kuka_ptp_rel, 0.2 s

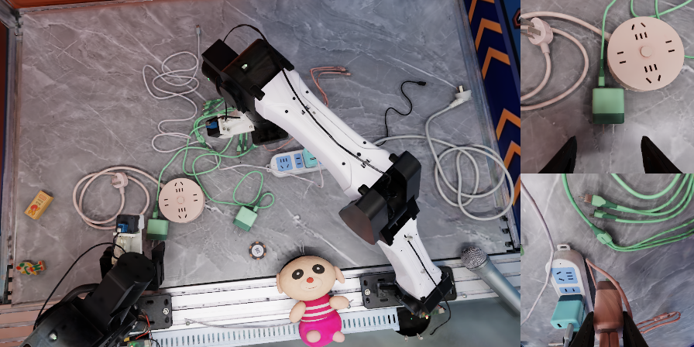R joints 40 138 135 -93 9 -54, 355 -44 112, 4 -19 -98, 100 8 2, 25. L joints -46 29 22 -56 -18 -32, 137 236 71, 52 -9 -85, -16 -99 0, 59. Camera 139 5 768, 18 -2 -98, -9 -100 0

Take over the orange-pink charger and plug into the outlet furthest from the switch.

R: PTP_REL {A1 -0.01, A2 0.06, A3 -1.37, A4 0.84, A5 0.10, A6 0.00}
R: GRIP(0.0)
L: GRIP(59.8)
